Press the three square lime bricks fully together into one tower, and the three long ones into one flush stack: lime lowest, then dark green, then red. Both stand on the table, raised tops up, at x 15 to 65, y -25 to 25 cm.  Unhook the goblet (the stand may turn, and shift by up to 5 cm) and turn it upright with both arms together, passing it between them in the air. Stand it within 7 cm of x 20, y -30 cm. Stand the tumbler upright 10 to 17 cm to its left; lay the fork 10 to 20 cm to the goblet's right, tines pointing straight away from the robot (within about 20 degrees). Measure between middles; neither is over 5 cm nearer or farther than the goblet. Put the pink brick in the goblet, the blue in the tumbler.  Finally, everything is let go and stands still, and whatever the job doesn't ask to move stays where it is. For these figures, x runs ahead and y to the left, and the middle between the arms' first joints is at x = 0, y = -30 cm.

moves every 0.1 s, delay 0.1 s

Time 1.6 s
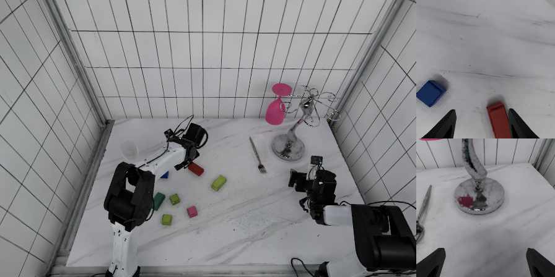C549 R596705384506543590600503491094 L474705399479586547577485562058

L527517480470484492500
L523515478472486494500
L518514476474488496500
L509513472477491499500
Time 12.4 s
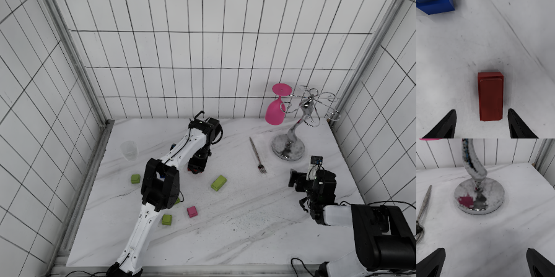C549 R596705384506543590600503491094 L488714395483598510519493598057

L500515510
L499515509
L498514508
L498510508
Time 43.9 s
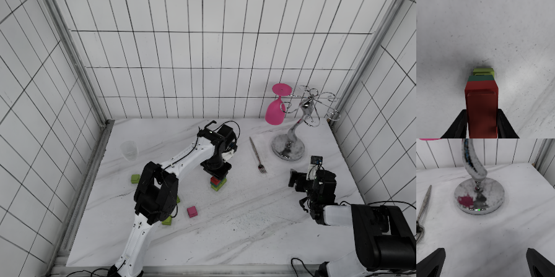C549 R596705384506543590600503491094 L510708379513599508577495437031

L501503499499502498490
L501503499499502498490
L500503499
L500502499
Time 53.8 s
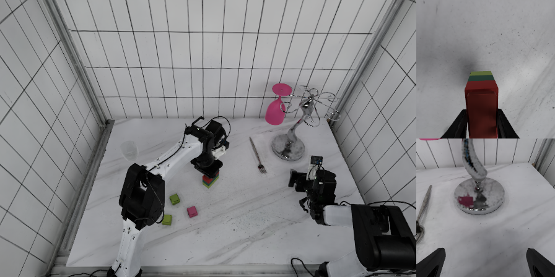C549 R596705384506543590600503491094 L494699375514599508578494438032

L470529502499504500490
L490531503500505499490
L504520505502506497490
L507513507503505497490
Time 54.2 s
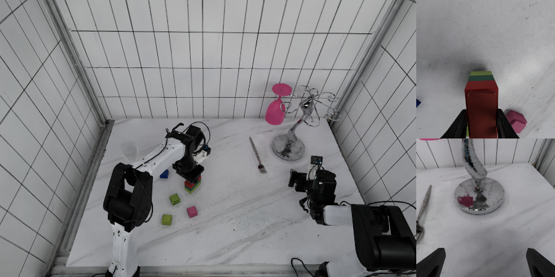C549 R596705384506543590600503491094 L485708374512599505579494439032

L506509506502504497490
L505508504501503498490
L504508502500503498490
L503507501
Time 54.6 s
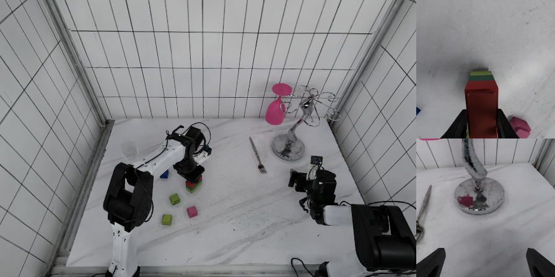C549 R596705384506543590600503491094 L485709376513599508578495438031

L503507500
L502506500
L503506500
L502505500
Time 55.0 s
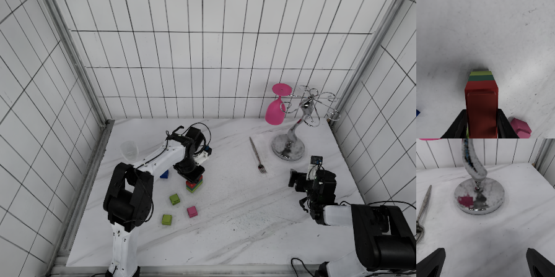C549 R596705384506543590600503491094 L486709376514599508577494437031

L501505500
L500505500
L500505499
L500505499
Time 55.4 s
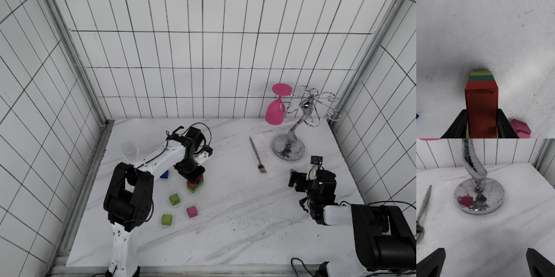C549 R596705384506543590600503491094 L487710376515599508576493435031

L500502499
hold
hold
L499500500500499501523
L499500500500499501523
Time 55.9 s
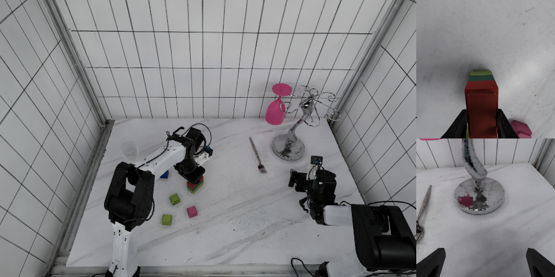C549 R596705384506543590600503491094 L487711376515599507576493435032

L499500500500499500520
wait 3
L500496500
L500491500
L500476501
L501461502502500499500
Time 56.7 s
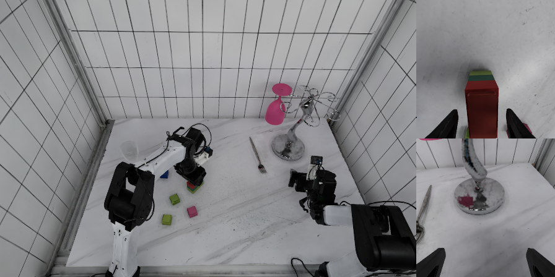C549 R596705384506543590600503491094 L486710375515599507576493435053

L493450492503493500500
L484449477502487501500
L470459457499478504500
L462471447498472505500
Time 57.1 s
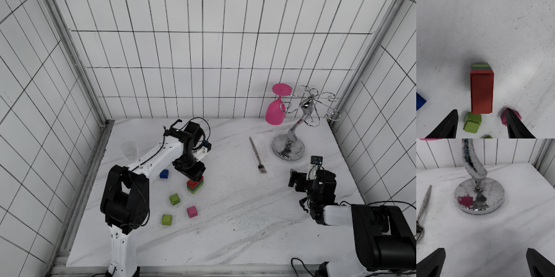C549 R596705384506543590600503491094 L485700373515598509580493440053

L458493443495469507500
L458507445494468507500
L461520452494470507500
L465526458496472506500
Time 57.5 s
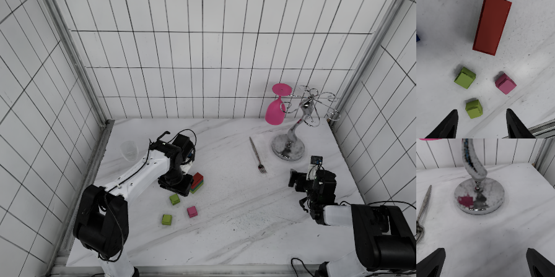C549 R596705384506543590600503491094 L472701351505600502594496467053

L471526469498477505500
L476523478500480504500
L484514489502486503500
L488508496504490502500
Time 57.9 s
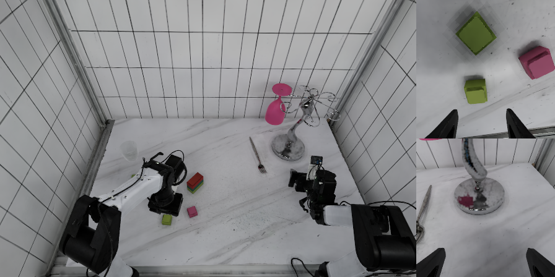C549 R596705384506543590600503491094 L464711339500600495599500486053

L493500502505493501500
L495496504505495501500
L496494505504497501500
L496494504504498501500
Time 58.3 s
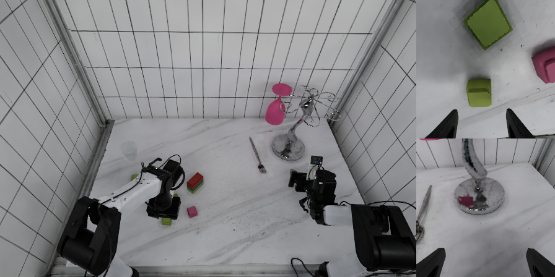C549 R596705384506543590600503491094 L463713339500600496599500490053

L495494503503498501500
L495494503503498501500
L496494502503499501500
L497496501
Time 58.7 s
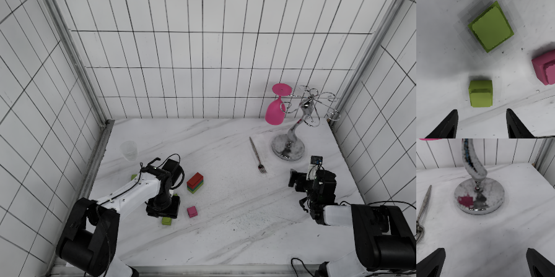C549 R596705384506543590600503491094 L462712339499600498600500491053

L498498500
hold
hold
hold
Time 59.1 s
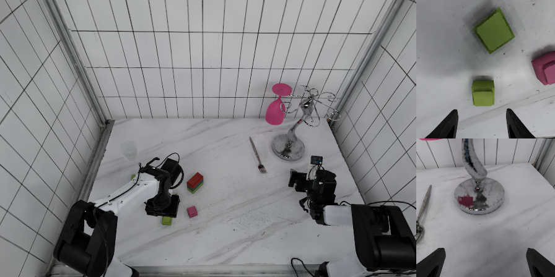C549 R596705384506543590600503491094 L462711340499600500600501491053

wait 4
L500505498
L500509497
L501517497
L502522501
L504522504
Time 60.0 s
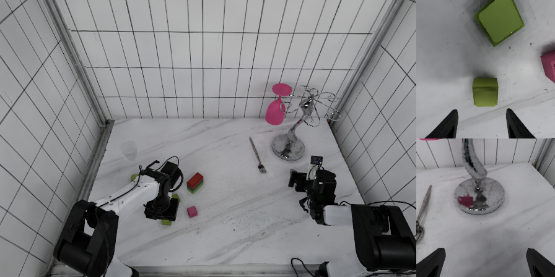C549 R596705384506543590600503491094 L461715337498600497600502491053

L505520507
L505516508
L505512507
L504508506
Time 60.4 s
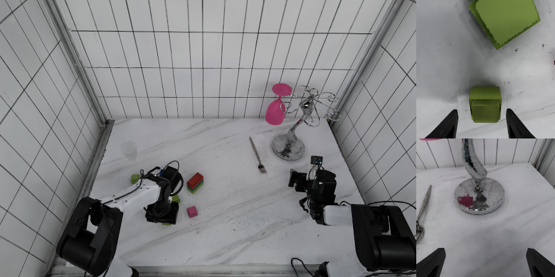C549 R596705384506543590600503491094 L461720337498600498600502491053

L504505505
L503505504
L503505503
L503504503
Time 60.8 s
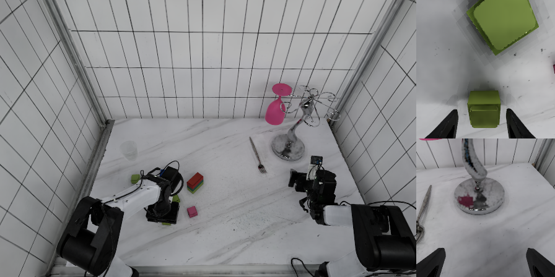C549 R596705384506543590600503491094 L461720338499600499600501491053

L502504502
L502502502
hold
hold
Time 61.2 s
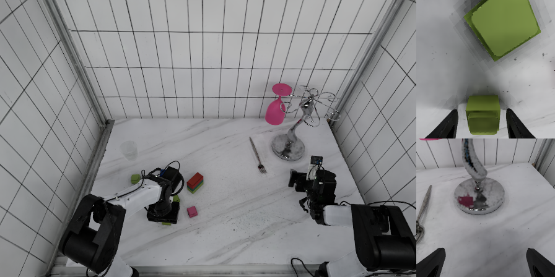C549 R596705384506543590600503491094 L462721339499600499600501492053

hold
hold
L500499500499499499460
L500499500499499499460
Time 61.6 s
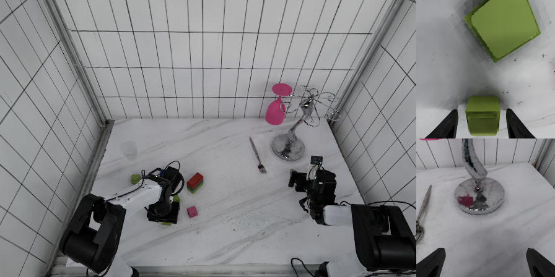C549 R596705384506543590600503491094 L462721339499600499600501492034

L500499500500500499466
L501499499500500500470
L501499499500500500470
L501499500500500500470
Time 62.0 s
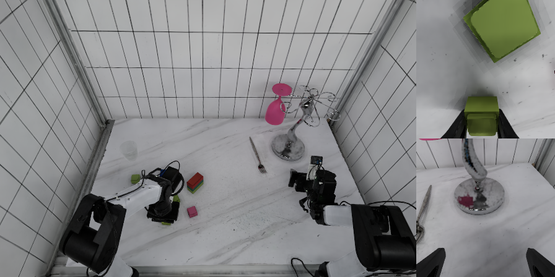C549 R596705384506543590600503491094 L462721339499600499600501492031

L500492500
L500485500
L502472507500495499490
L504461514501489499490
L509462530501476499490
L510471540500463500490
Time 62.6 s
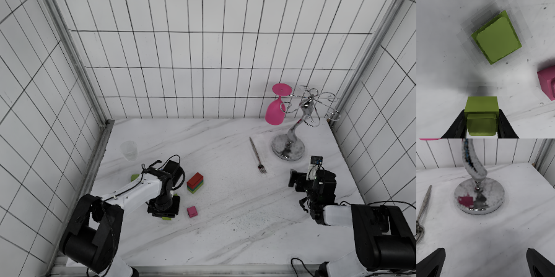C549 R596705384506543590600503491094 L463714343499600500600501498031

L508484539497459500490
L506493533496459501490
L503494520496468501490
L502494513497476501490
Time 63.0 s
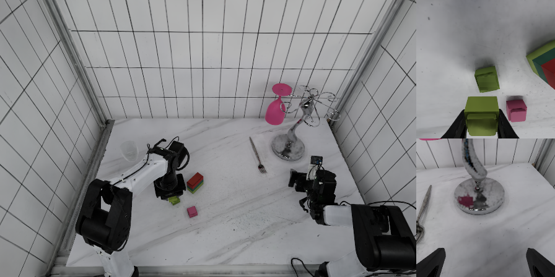C549 R596705384506543590600503491094 L468708358500600501593500537031

L499496504498485500490
L498498500498491500490
L497499498498495500490
L498499499498497500490
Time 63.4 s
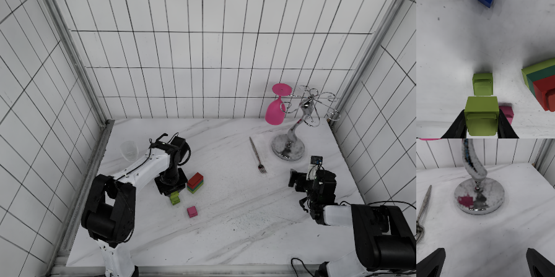C549 R596705384506543590600503491094 L468707359500600500588501547031

hold
hold
hold
hold
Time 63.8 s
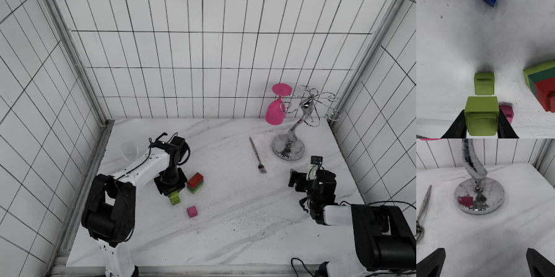C549 R596705384506543590600503491094 L468707359500600499587501549031

hold
L501503500
L502505499
L503512499
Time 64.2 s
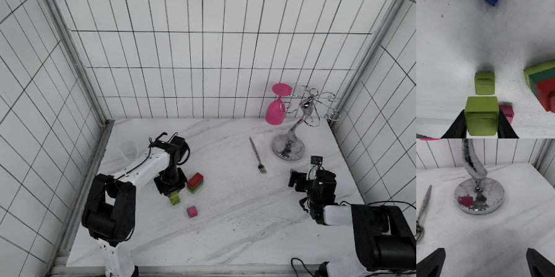C549 R596705384506543590600503491094 L468707359499600498587501549031

L503518499
L503521499
L502521499
L503516500
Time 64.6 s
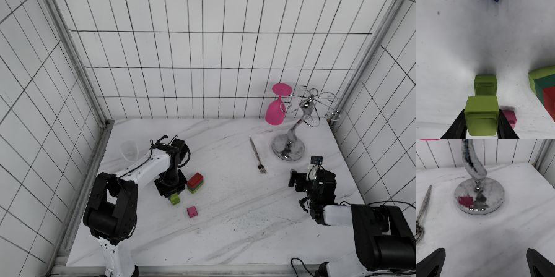C549 R596705384506543590600503491094 L467711359499600497587502550031

L503513501
L503510500
L502508500
L502507498
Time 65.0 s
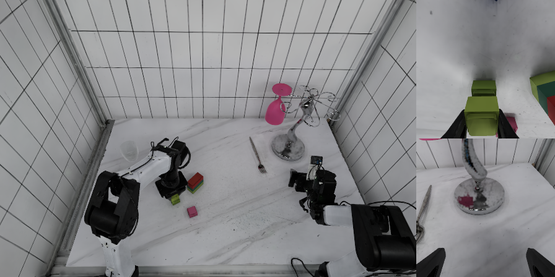C549 R596705384506543590600503491094 L468713359500600498587501550031

L501506498
L501506497
L501506497
L501505498
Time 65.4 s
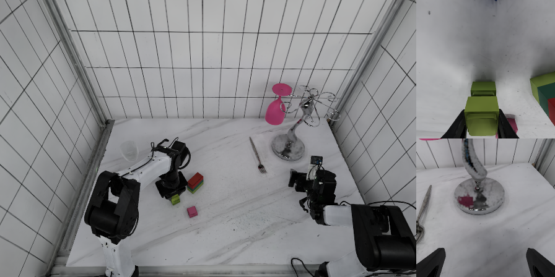C549 R596705384506543590600503491094 L468714359499600498587502550031

L501502500
hold
hold
hold
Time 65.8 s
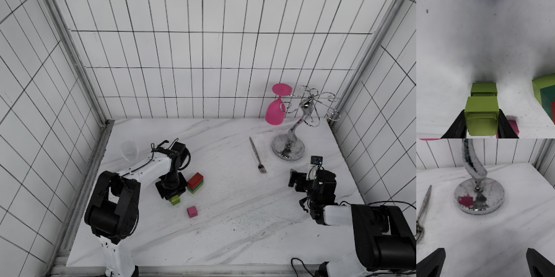C549 R596705384506543590600503491094 L468715359500600498587501550031

hold
L501500500
L502500500501500500490
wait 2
L500500501
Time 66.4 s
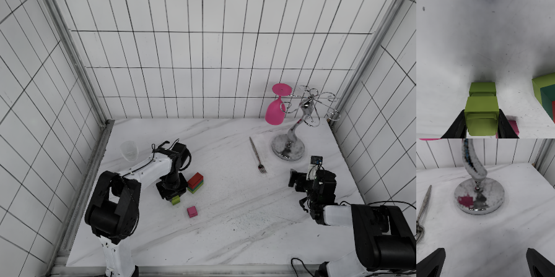C549 R596705384506543590600503491094 L468715359500600498587501549031

L499502501500499501490
hold
hold
hold
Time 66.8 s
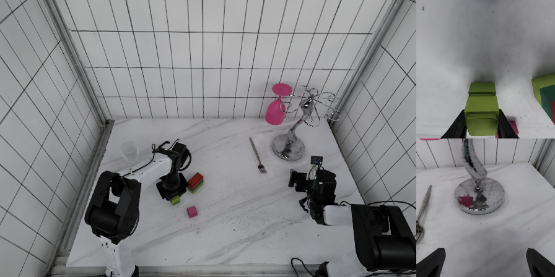C549 R596705384506543590600503491094 L468715359500600499587501550031

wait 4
L499499501
L500496501501500500490
L500496501
L500496501
L498496502
L497496503
L497496503
L498497503
L499496502
L499496503
L499497503
L499497502
L499496502
L499497502
L500497502
L500497502
L500497501
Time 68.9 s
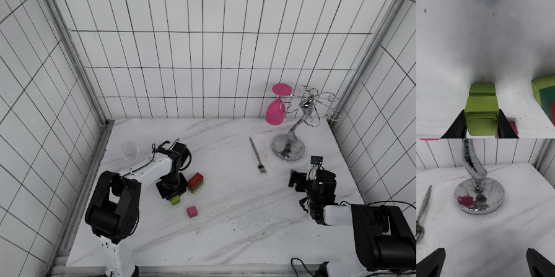C549 R596705384506543590600503491094 L468715359499600499587501550031

hold
hold
hold
hold
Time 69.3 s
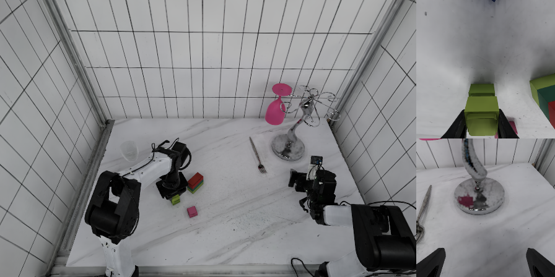C549 R596705384506543590600503491094 L468715359499600499587501550031

L500499499
L500499498
hold
hold
L500501498499500500490
L499503497
L499503498
L500503498
L500503498
L500503498
L500503498
L500503498
L500503498
L500503498
L500503498
L500503498
L501502499
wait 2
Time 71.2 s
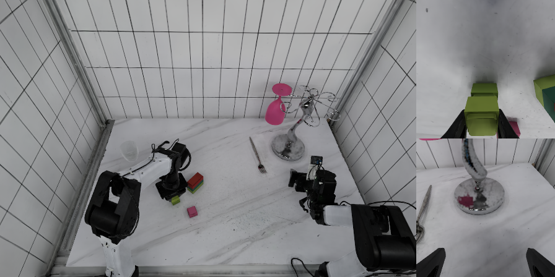C549 R596705384506543590600503491094 L468715359499600498587502550031

L501500501
hold
L501499502
L502499502
L502499502
L502499502
L502499502
L502499502
L502499502
L502499502
L501499502
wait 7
L499500499
L499501498
L499502498
L499502498
L499502498
L499502498
L500502498
L500502498
L499502498
L499501499
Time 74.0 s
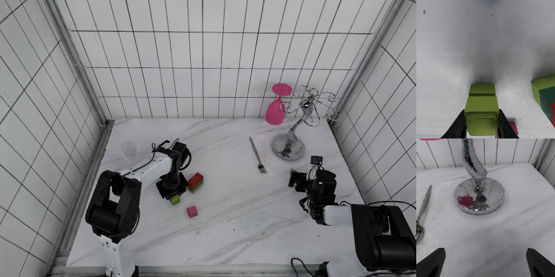C549 R596705384506543590600503491094 L468715359499600498587501550031

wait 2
L500503499
L500505499
L499508497499500501490
L498511495497500501490
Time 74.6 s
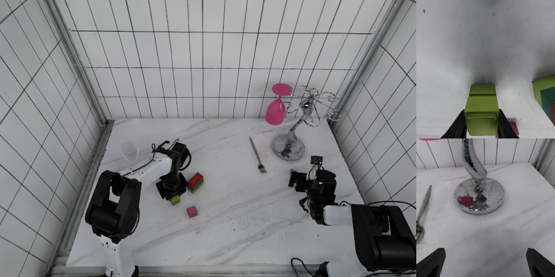C549 R596705384506543590600503491094 L468716359499600499587501550031

L497514493496500502490
L496517491495500502490
L495518489493500503490
L494519487492500503490
